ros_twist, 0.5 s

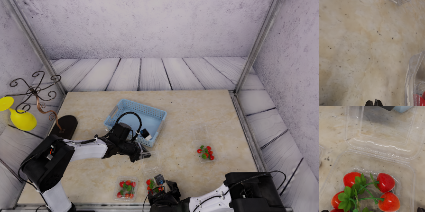R 119 -61 40, 74 39 -55, 47 -89 0, 79. L 265 -9 62, 2 -81 -59, -84 -33 42, 0. Camera -131 -67 874, 66 0 -75, 0 -100 -1

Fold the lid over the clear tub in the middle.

right_twist: {linear: {x: 0.000, y: 0.001, z: 0.001}, angular: {x: 0.01, y: 0.00, z: -0.01}}
right_gripper: {position: 0.080}
left_twist: {linear: {x: -0.091, y: -0.016, z: 0.064}, angular: {x: 0.20, y: 0.53, z: 0.25}}
left_gripper: {position: 0.000}
